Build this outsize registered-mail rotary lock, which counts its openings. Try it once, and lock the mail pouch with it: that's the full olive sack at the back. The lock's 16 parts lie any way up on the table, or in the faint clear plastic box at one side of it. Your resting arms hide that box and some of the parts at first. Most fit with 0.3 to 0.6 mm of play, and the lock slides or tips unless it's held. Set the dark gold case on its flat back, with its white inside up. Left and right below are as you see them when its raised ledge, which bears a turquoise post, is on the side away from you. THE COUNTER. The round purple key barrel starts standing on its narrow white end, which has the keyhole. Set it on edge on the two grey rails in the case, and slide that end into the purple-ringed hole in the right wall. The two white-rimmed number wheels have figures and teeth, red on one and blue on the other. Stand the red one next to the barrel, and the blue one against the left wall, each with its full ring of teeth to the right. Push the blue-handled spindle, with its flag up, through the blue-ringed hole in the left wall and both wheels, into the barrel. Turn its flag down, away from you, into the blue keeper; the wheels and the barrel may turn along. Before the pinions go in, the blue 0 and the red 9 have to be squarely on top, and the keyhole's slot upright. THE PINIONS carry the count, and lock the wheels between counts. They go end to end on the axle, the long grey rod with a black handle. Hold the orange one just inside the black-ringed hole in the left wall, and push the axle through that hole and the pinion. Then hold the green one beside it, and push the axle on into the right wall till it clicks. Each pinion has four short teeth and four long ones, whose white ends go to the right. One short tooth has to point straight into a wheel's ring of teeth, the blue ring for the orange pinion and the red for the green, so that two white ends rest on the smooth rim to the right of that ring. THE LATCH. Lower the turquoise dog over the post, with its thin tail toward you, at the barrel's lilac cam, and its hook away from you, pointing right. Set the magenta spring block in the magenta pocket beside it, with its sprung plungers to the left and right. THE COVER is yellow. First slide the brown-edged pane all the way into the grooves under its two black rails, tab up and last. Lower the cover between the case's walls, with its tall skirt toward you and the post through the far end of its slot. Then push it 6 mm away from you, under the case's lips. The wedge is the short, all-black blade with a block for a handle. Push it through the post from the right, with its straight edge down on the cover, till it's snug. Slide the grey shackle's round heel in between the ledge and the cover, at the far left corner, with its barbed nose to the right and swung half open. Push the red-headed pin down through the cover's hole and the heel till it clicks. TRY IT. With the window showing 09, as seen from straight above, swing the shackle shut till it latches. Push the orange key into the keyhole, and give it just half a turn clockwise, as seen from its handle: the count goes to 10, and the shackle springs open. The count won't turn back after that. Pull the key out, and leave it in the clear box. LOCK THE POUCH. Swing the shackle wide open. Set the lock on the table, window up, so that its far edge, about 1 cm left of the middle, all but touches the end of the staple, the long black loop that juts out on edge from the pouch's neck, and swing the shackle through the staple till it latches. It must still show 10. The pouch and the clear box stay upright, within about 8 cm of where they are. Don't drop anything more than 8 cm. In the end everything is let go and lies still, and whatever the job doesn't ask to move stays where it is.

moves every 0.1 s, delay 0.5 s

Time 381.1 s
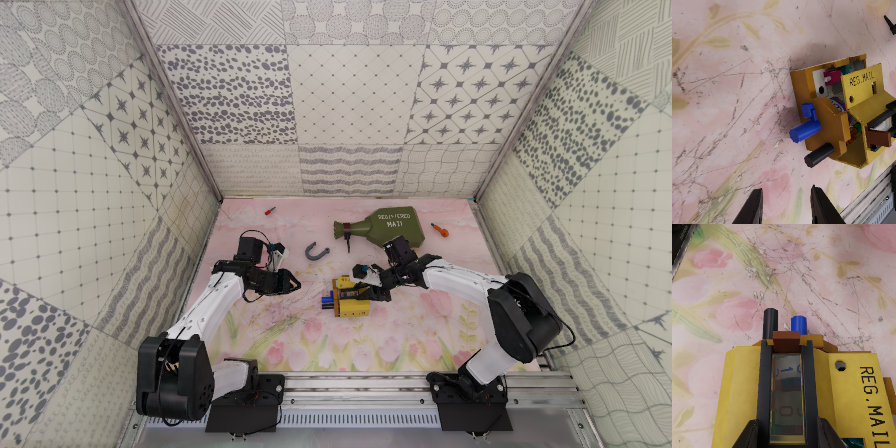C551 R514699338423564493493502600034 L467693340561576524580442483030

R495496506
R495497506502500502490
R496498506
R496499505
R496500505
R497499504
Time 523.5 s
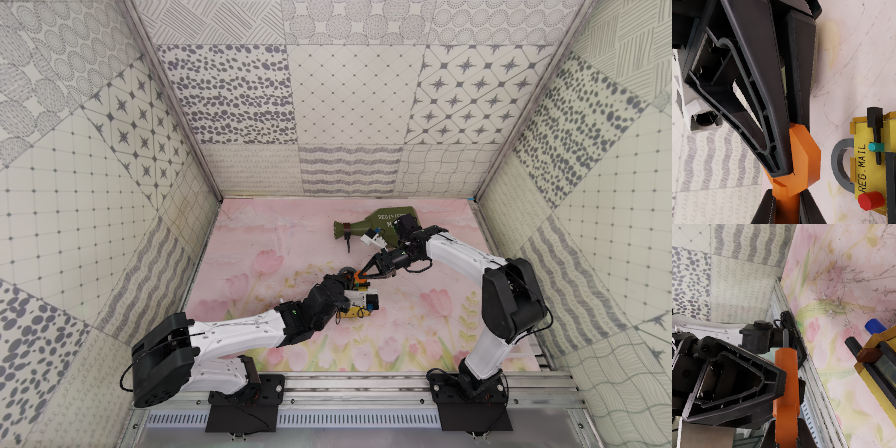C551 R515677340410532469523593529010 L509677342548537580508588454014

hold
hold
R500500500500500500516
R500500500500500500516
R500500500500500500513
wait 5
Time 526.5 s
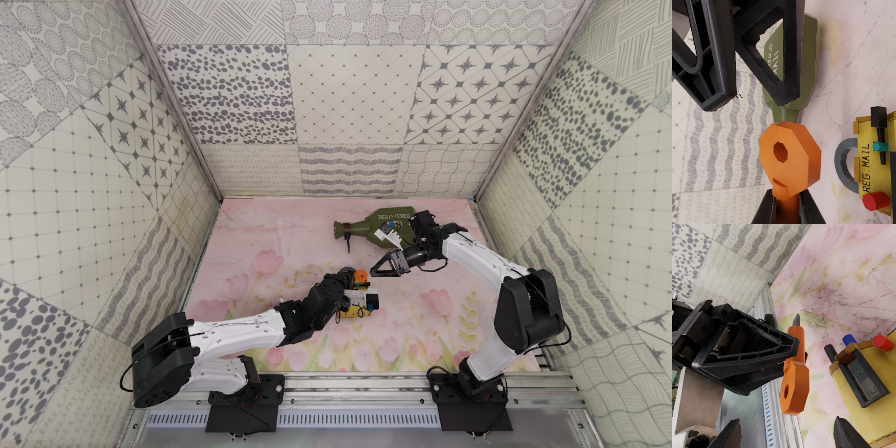C551 R523672341409536479517578560055 L509677342548536580507589455014

R498507504528499503500
R498505505529500504500
R498505505528500504500
R498505504528500504500
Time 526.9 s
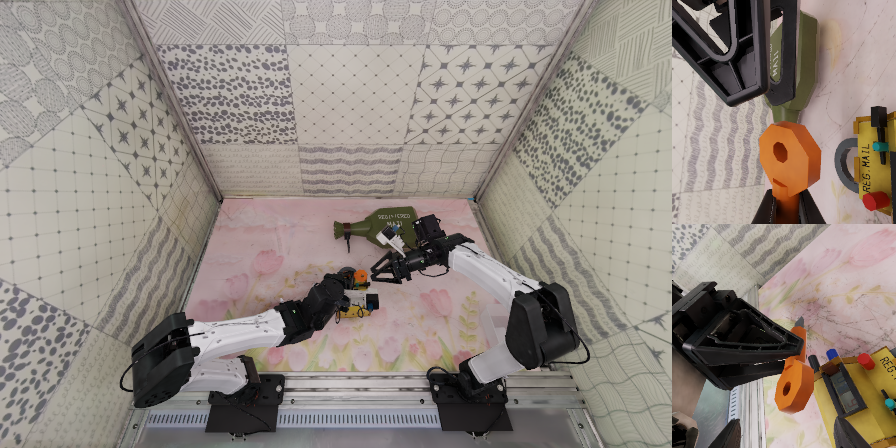C551 R524673340408537487512558581055 L509677342548536580507589455014

R498503506529501504500
R498503505529501504500
R498502505529502505500
R498502506529502505500
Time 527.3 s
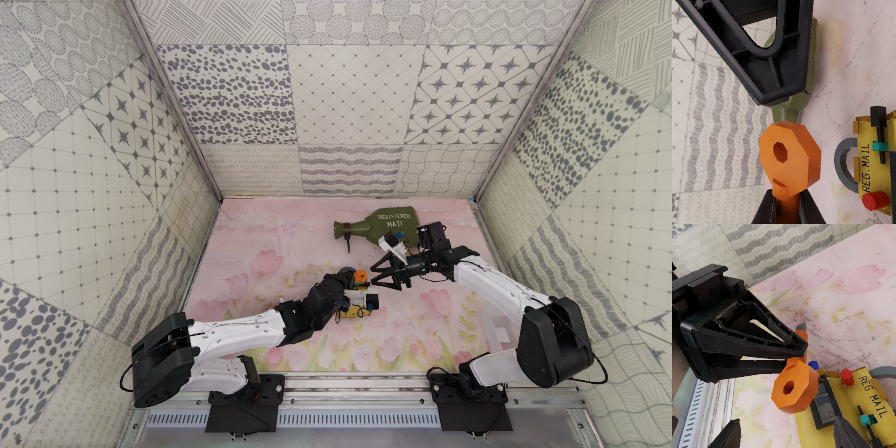C551 R524674339407536496510536593055 L509677342548537580507589455014

R498501506529502505500
R498500506530503506500
R499499506530503506500
R499498505530503506500
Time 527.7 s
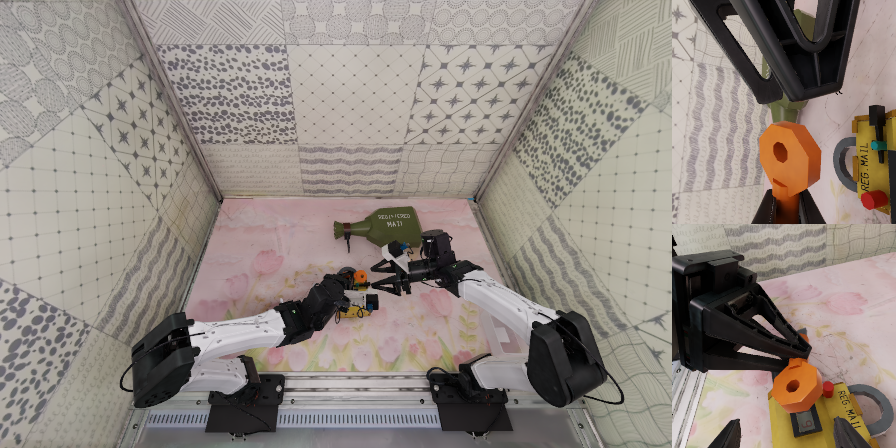C551 R524674338405532503508514599055 L509677342548537580507589455014

R499496506523503505500
R499495506515503504500
R499495506509502502500
R499499504505502501500
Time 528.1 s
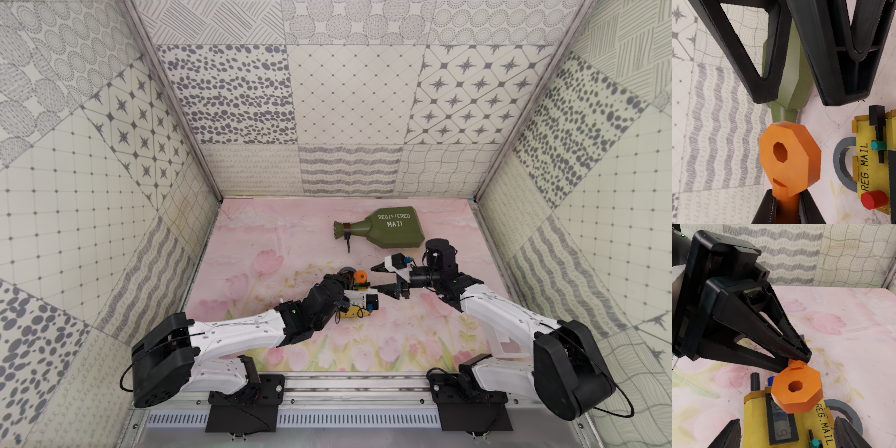C551 R524676338404525512509486599055 L509677342548537580507589455014

R500502503503502500500
R500502503
R500504502
R500504501
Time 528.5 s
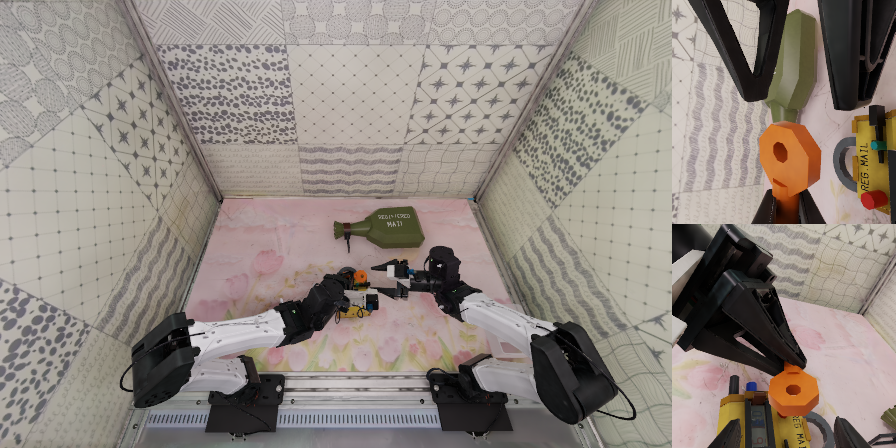C551 R523674339403518517511469595055 L509677342548537580507589455014

R500504500
R500503500
R500503500
R500502500
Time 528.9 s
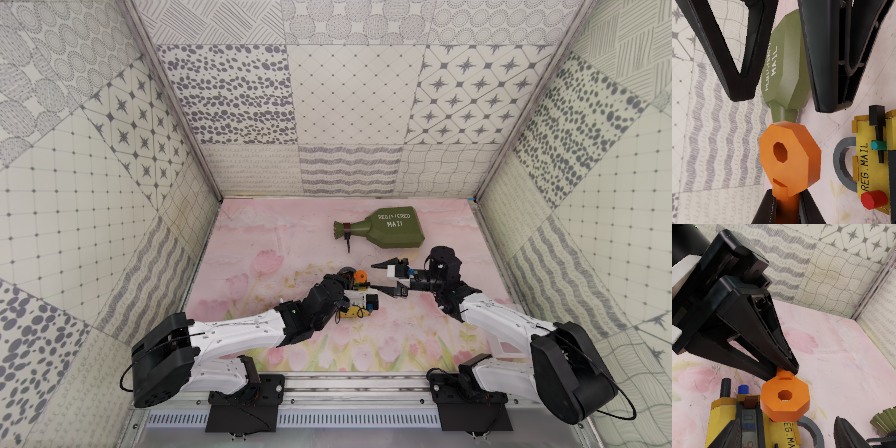C551 R523673339403517519512466593055 L509677342548537580507589455014

R500502500
R500502500
R500502500
hold
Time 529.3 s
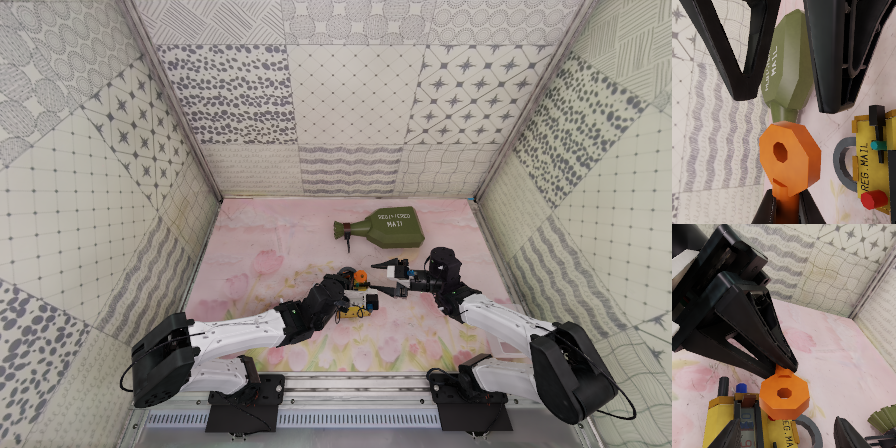C551 R523674339403517519512466593055 L509677342548537580507589455014

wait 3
R493502501
R488503501499500501500
R485503502
R487499504500502502500
R490496506501503502500
R491495506502503502500
R491495507502502502500
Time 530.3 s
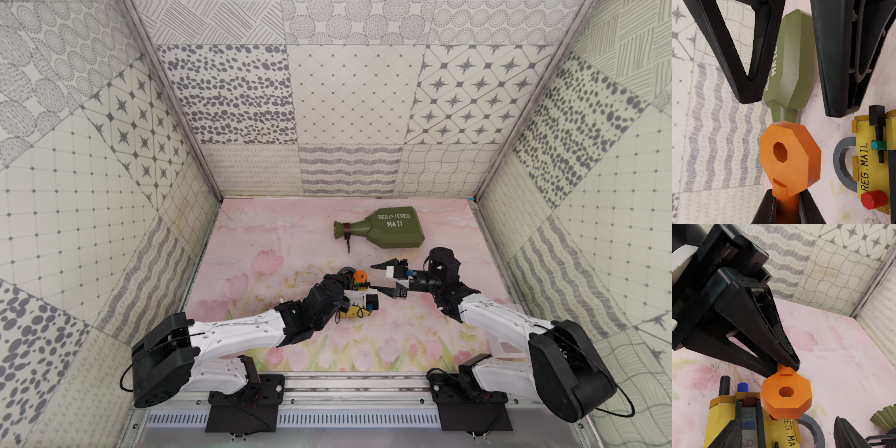C551 R521676339403519518511468594055 L509677342548537580507589455014

R493495506501502502500
R494494506
R494491506502502502500
R495491506502501502500
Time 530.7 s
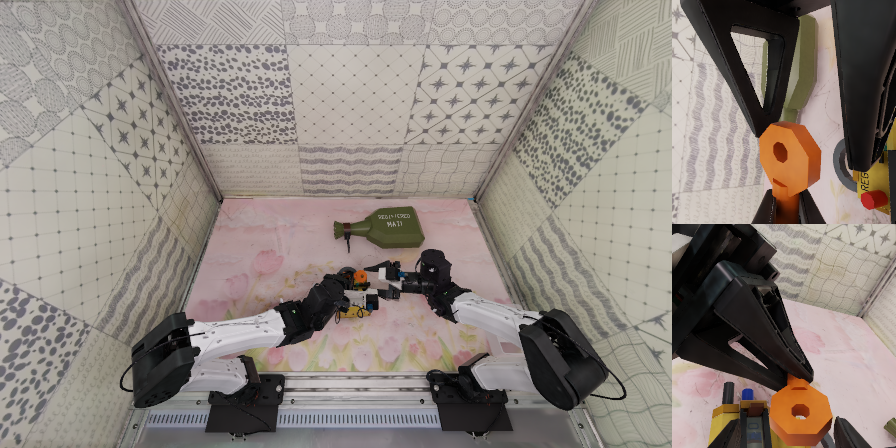C551 R518677339403518518511468594055 L509677342548537580507589455014

R496491506502501502500
R497489506503501502500
R497488506503501502500
R497488505503501502500
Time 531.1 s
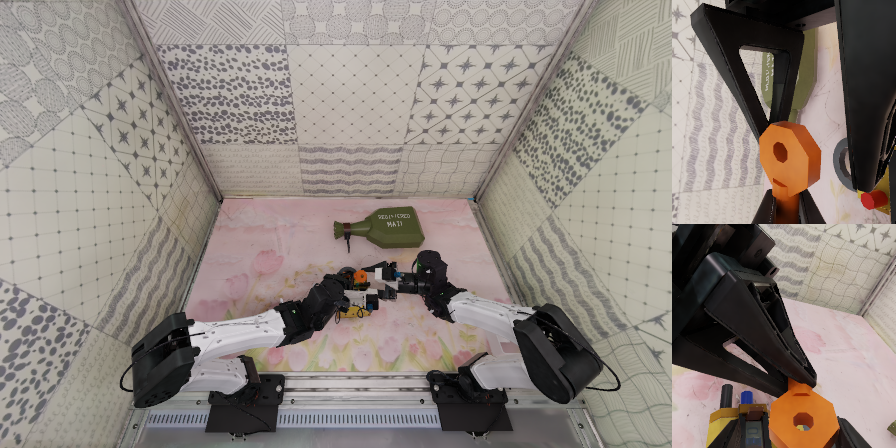C551 R516678339403519518512469594055 L509677342548537580507589455014

R497488505503501502500
R498490504502501502500
R499494503
R500497501
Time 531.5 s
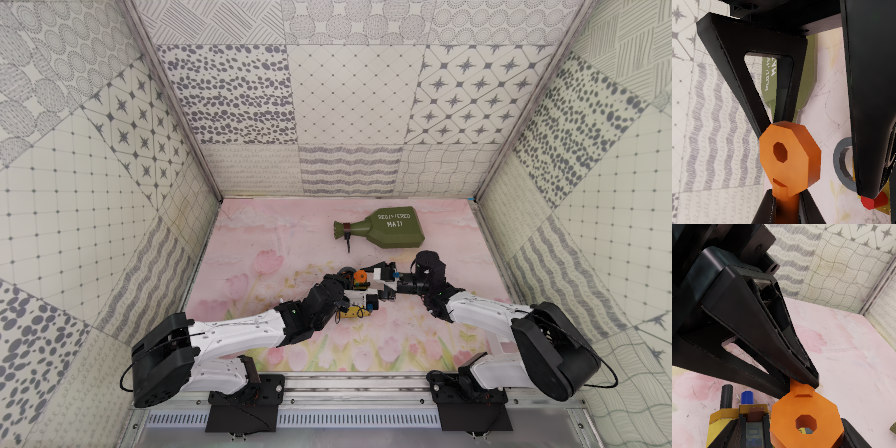C551 R516679339403519518512470595055 L509677342548537580507589455014

hold
hold
hold
R500500500500500500460
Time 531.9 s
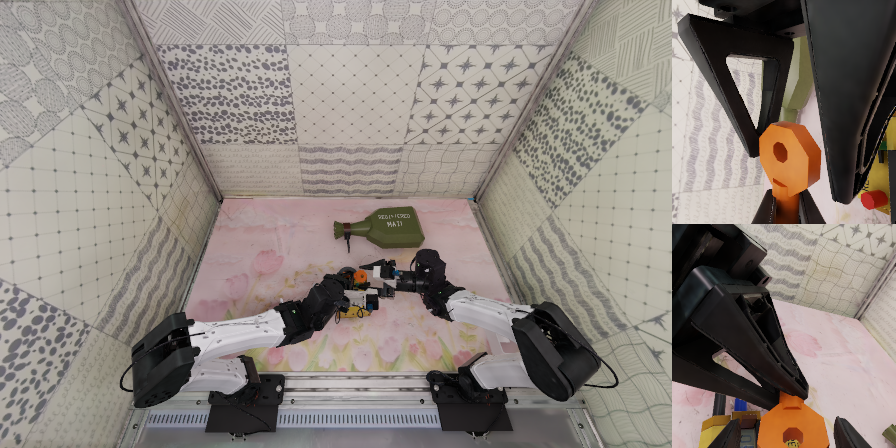C551 R515677341403517519513468594055 L509677342548537580507589455014

R500499500500500500460
R500499500500500500466
R500500499500500500468
R500499499500500500468
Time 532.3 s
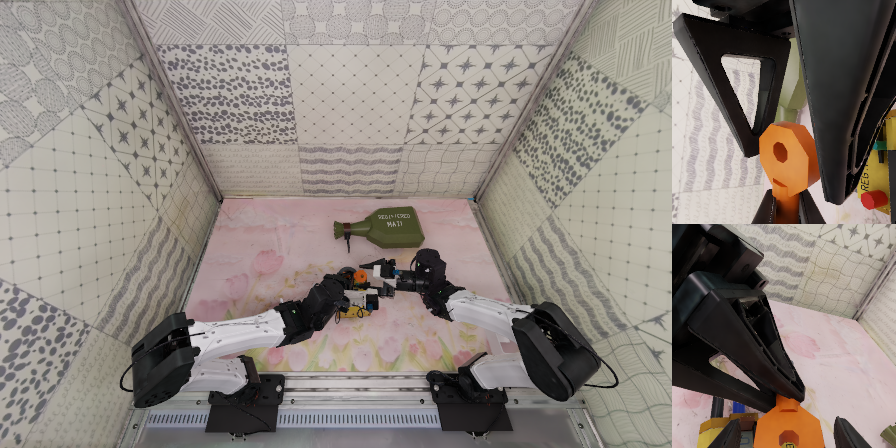C551 R515676341403517519513468594055 L509677342548537580507589455014

R500500500500500500468
hold
hold
hold
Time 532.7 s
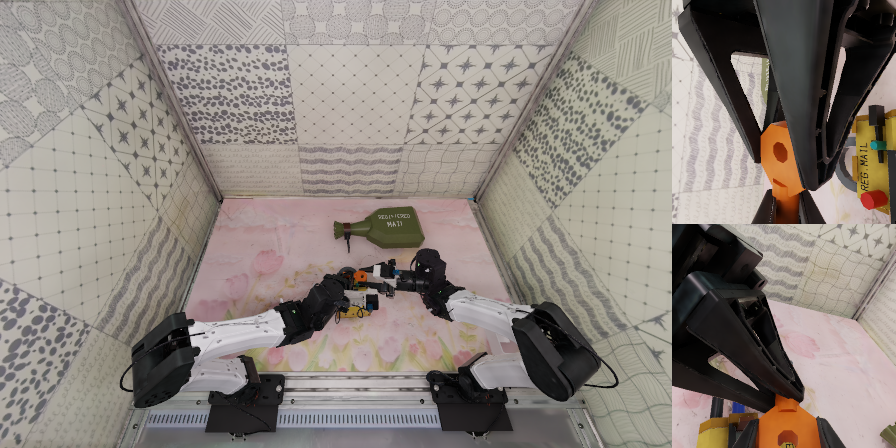C551 R515676341403517519513468594034 L509677342548537580507589455014

hold
L500500500501500500516
L500500500501500500516
L500500500501500500513
hold
L501498500
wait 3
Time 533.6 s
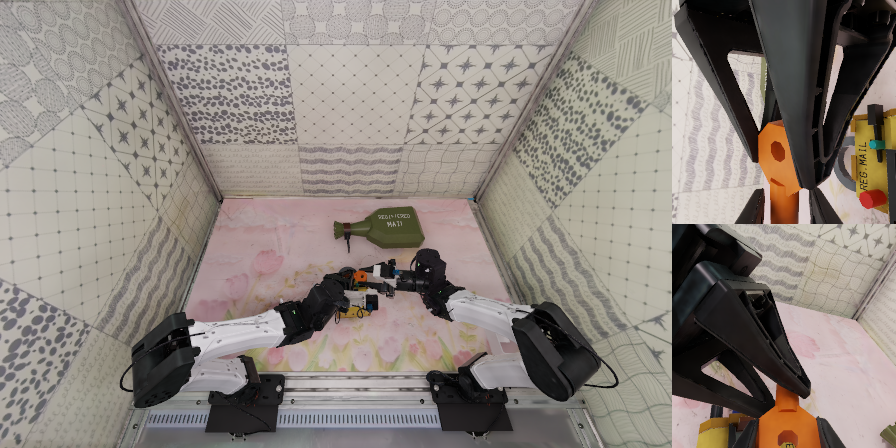C551 R515676341403517519513468594034 L509678342548537580506589455028

hold
hold
R513502506508500496490 L498498495
R526504512515500493490 L496497490
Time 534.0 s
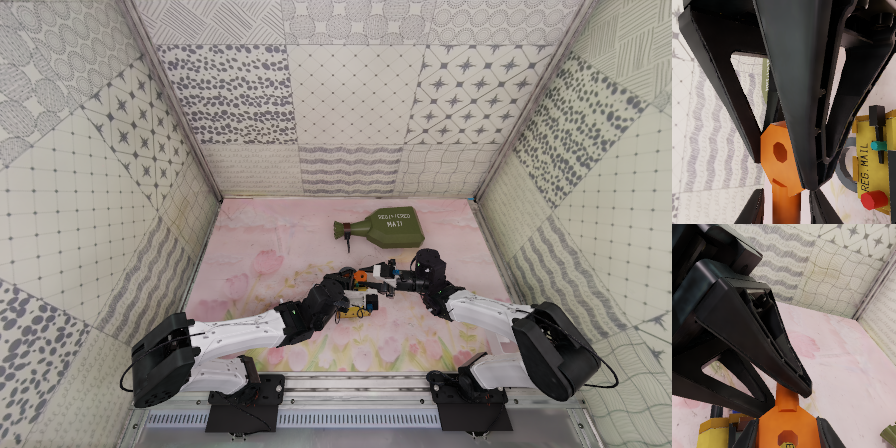C551 R515676341403517519513468594034 L509677342548536580507589455028

R537506516521499490490 L490487482499501501500
R541508515524497489490 L484480474497501502500
R526508505517494491490 L485484480497500502500
R525510502518493491490 L491483491489499506500
R529510503520492491490 L497482502482499510500
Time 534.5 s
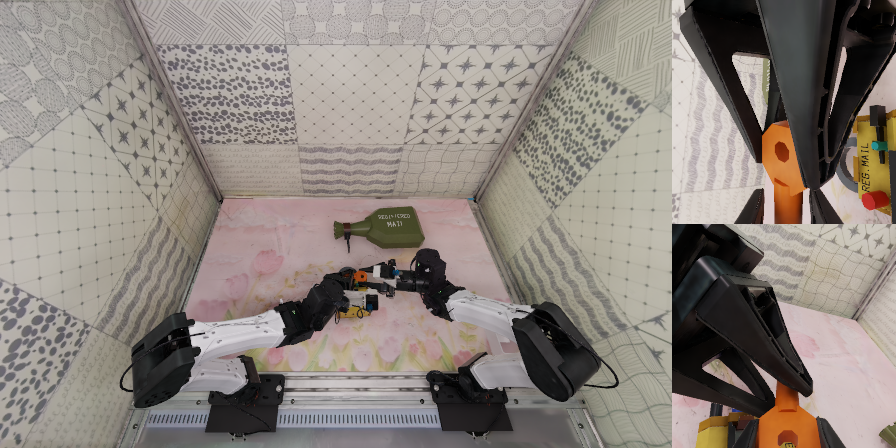C551 R517677342404518521513463592034 L509677342548536580507589456028

R525509502516493494490 L499484503484499508500
R528509504517494494490 L499499500480500509524
R529511504518493494490 L498519496475502513524
R523511502514493495490 L499520497478502512512
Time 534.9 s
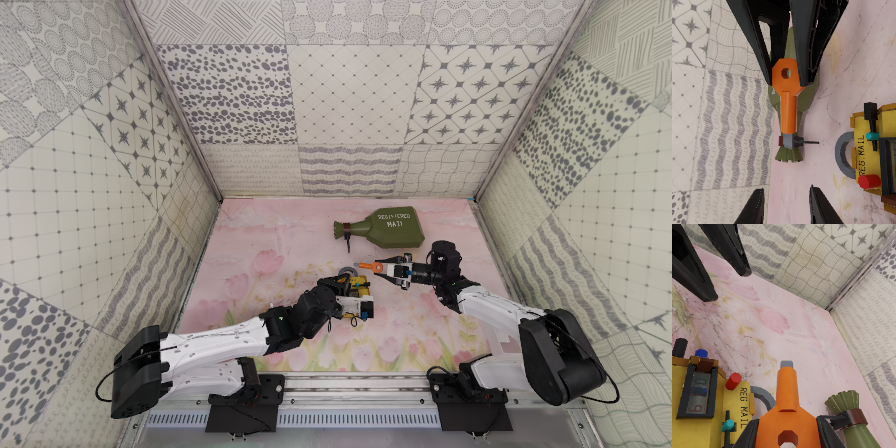C551 R528678349406522527510444582034 L506671335550537578505589455028

R528512505516494495490 L500517496477501509500
R529512504518493496490 L500518495475501508500
R523510502514494497490 L501515496479500507500
R513508498508495499490 L501518495478499506500
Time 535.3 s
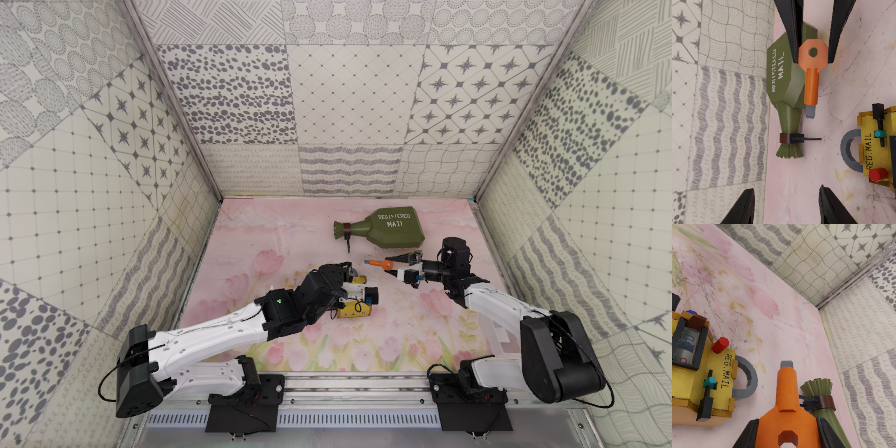C551 R538678353407523529504428569034 L507664338547550572501582443051

R501505492503494501490 L500522493475498507500
R498504492500494502490 L502525496471497507500
R499505493498496502490 L502528497469495507500
R499505493497496502490 L501533493468495507500
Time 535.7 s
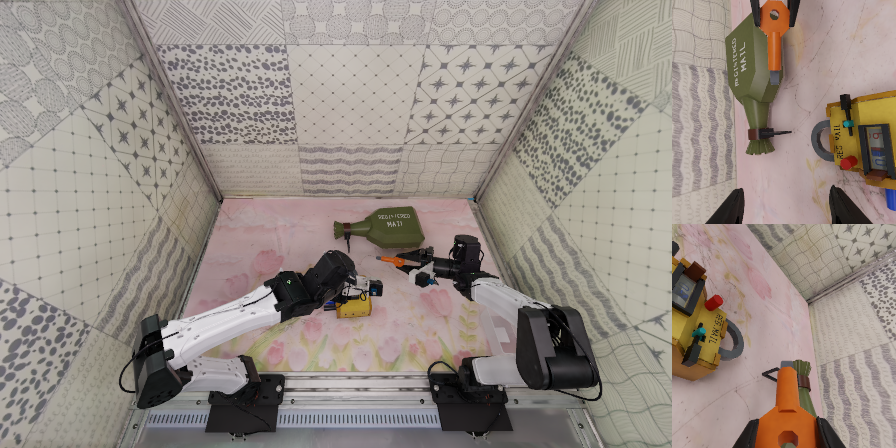C551 R548681358409523534500416555034 L508667339543566562495570428051

R499504494497497501490 L500535491468494506500
R499503496497498501490 L500537490468493506500
R500502498 L499536490469493505500
L499526489476494503500
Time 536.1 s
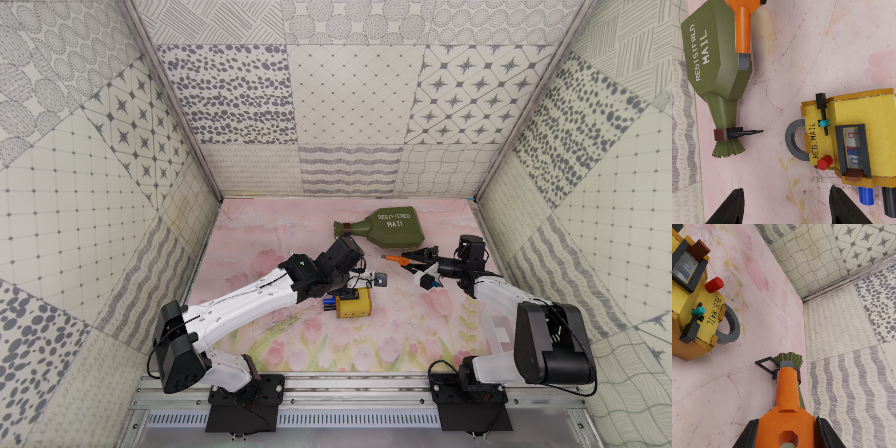C551 R549681357408522532497414550034 L510672341537580547494552415051

L498522488480495502500
L499517489484496502500
L499517491486496502500
L499516493487496502500
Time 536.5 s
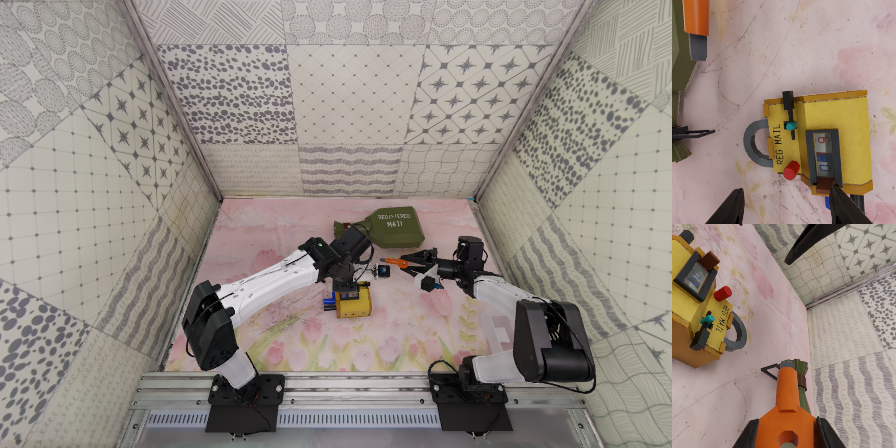C551 R548682355407521529497415552034 L511684342530592526498527404051

L498513493488497502500
L498512493489497502500
L498511494490497502500
L498511494490497502500
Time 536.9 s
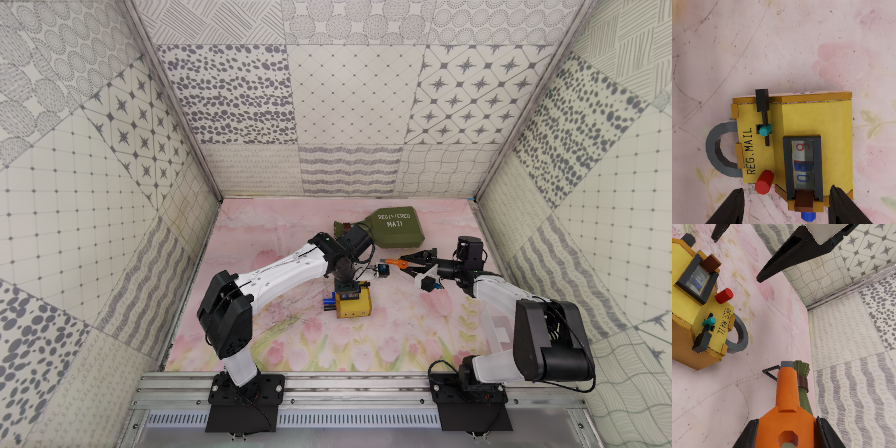C551 R548682355407521529497415553034 L512690341527595514502514401051

L498511494490497502500
L498509494491498502500
L498506494492498502500
L498503494494499501500
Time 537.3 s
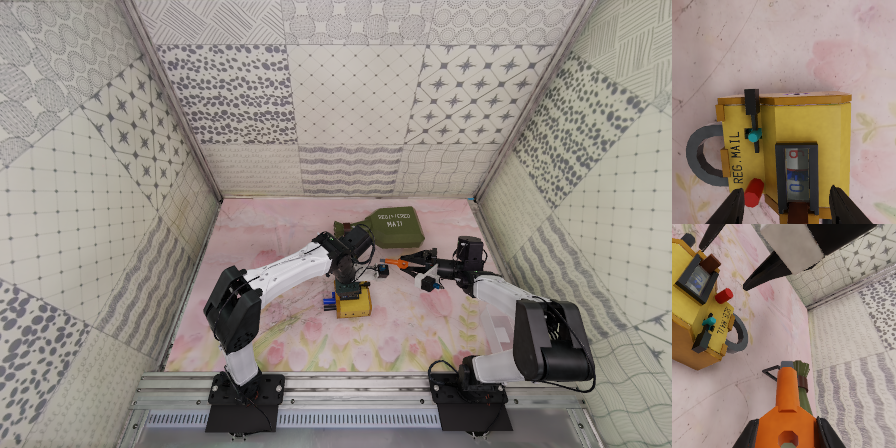C551 R548682355407521529497415553034 L512694341527596510504509400051

L498502494494499501500
L497501495494499502500
L497501495494499502500
L497502495495499502500
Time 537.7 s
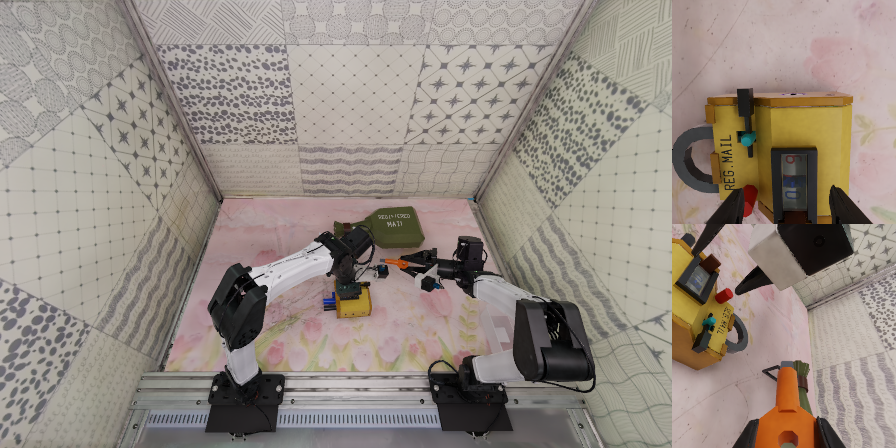C551 R548682355407521529497415553034 L512696341526596507505505400051

L498502495496499501500
L498501496
hold
hold
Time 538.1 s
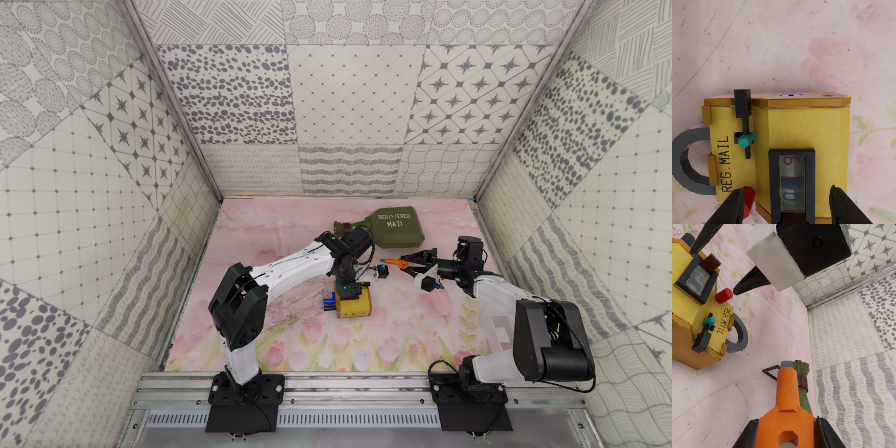C551 R548682355407521529497415553034 L512696340526596505506503400051

hold
hold
hold
hold
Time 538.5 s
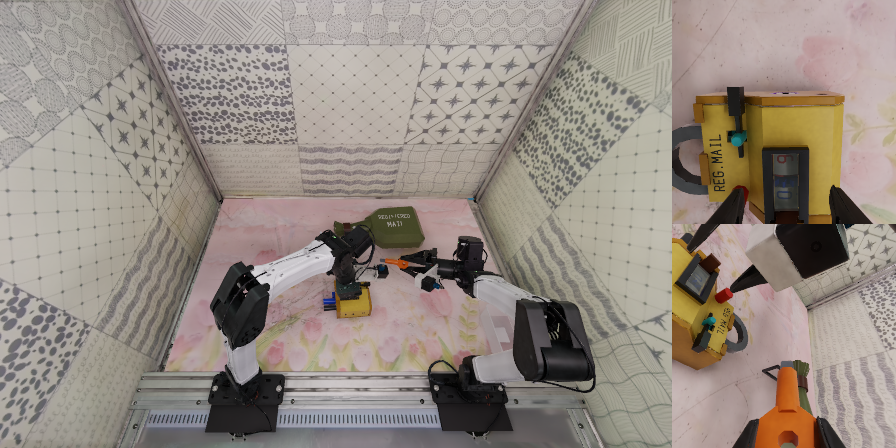C551 R548682355407521529497415553034 L511696339526597502507500400051

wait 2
L503506501
L504512501
L505516500
L505517499
L503515497
L502514497
L502514497
L502516497
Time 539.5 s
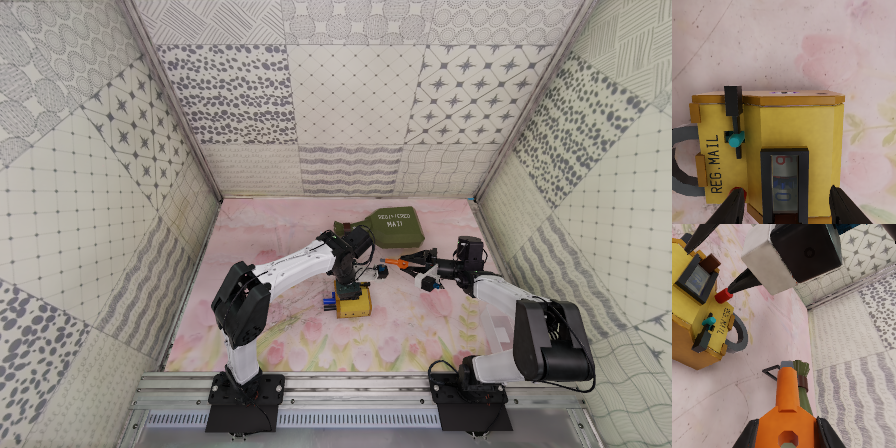C551 R548682355407521529497415553034 L512698340526597502507500400051

L501515496
L501514496
L501513496
L501511496
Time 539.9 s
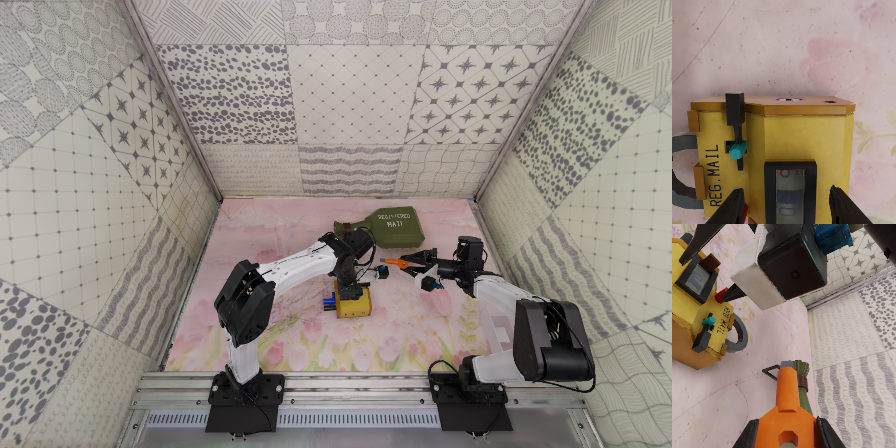C551 R548682355407521529497415553034 L513700341526597502508500400051

L500510495
L500508495
L499508494
L499508494
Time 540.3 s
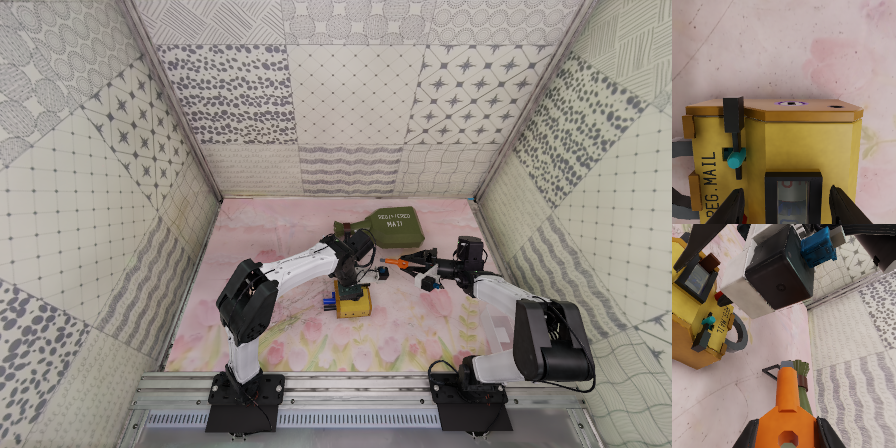C551 R548682355407521529497415553034 L513702341526596502508500400051

L499508494
L499506495
L500503498
hold
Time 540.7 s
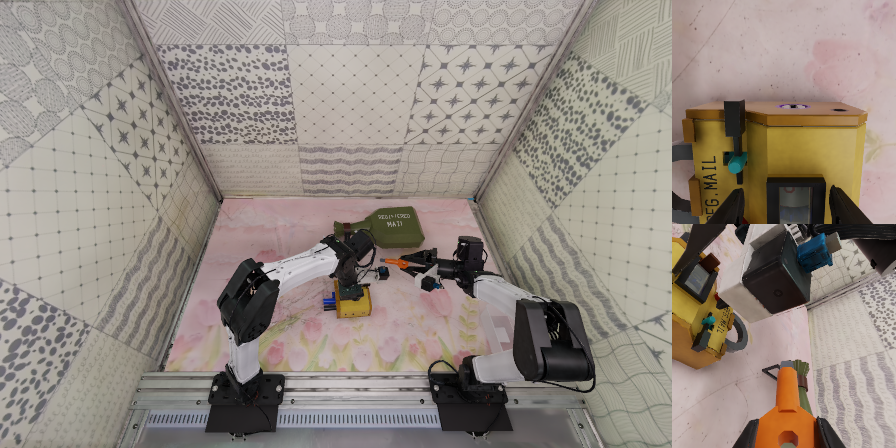C551 R548682355407521529497415553034 L513703341526596503508500400051

hold
hold
hold
L499500500500499501460
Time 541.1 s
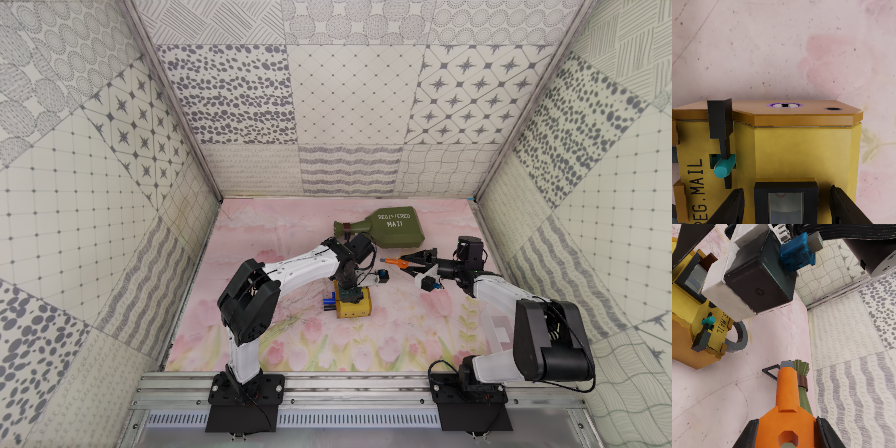C551 R548682355407521529497415553034 L513705339525597501507499400051

L499500500500499501460
L499500500500499501467
L499500500500500500467
L499500500500500500467
